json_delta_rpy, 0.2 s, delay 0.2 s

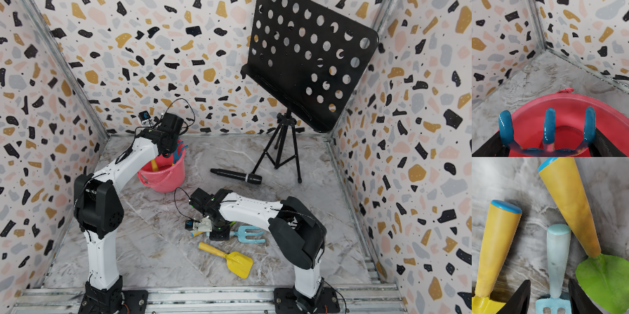R 211 -27 45, 8 2 -100, 100 -1 8, 39. L 506 257 218, 58 64 -50, 68 -72 -13, 73. Camera -134 -67 881, 64 -2 -76, -1 -100 1

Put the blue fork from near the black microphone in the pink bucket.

{"right": {"position": {"x": 0.3, "y": -0.1, "z": -4.9}, "rotation": {"roll": -0.1, "pitch": 0.3, "yaw": 0.1}, "grip": 0.42}, "left": {"position": {"x": 1.6, "y": 1.7, "z": -4.6}, "rotation": {"roll": -0.4, "pitch": 0.5, "yaw": 0.0}, "grip": 0.35}}
